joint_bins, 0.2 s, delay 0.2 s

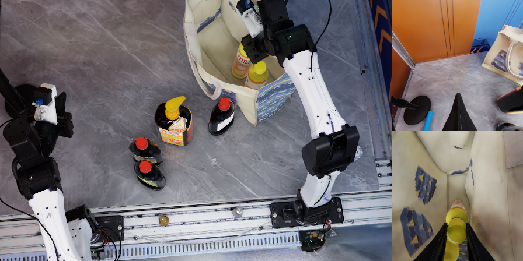R joints 15 106 109 -65 -7 -13, 423 -174 235, 42 22 -88, 48 -88 1, 30. L joints 18 49 40 -15 33 13, 304 306 258, 90 -29 -33, -30 -95 1, 0. Camera -112 13 1376, 27 -2 -96, -8 -100 0

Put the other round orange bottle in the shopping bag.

128 128 129 127 128 128 0 128 128 128 128 128 128 0
